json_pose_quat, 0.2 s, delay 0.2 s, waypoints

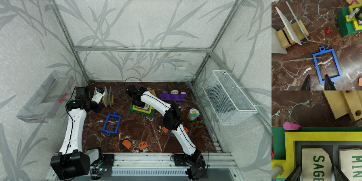R 387 25 100, 32 -10 -94, -28 -96 0, 52. L 290 294 233, 51 -25 -82, -44 -90 0, 22. Camera -115 62 886, 64 -1 -77, 0 -100 1
{"right": {"position": [0.387, 0.025, 0.100], "rotation": [0.026, 0.976, -0.139, 0.167], "gripper": 0.052}, "left": {"position": [0.290, 0.294, 0.233], "rotation": [0.067, 0.929, -0.217, 0.292], "gripper": 0.022}}

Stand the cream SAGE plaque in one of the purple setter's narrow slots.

{"right": {"rotation": [0.027, 0.976, -0.138, 0.169], "gripper": 0.011}, "left": {"position": [0.290, 0.294, 0.232], "rotation": [0.068, 0.928, -0.217, 0.294]}}
